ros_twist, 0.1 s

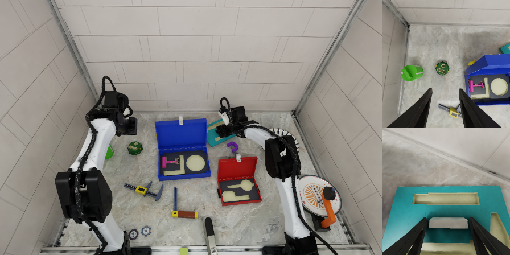R 604 -121 27, 59 33 -74, 49 -87 -1, 76. L 440 322 220, 53 1 -85, 2 -100 0, 49. Camera -122 66 886, 65 -1 -76, -1 -100 1

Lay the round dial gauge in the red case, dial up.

right_twist: {linear: {x: -0.064, y: -0.040, z: 0.087}, angular: {x: -0.11, y: 0.14, z: 0.06}}
right_gripper: {position: 0.076}
left_twist: {linear: {x: 0.000, y: 0.000, z: 0.000}, angular: {x: 0.00, y: 0.00, z: 0.00}}
left_gripper: {position: 0.050}
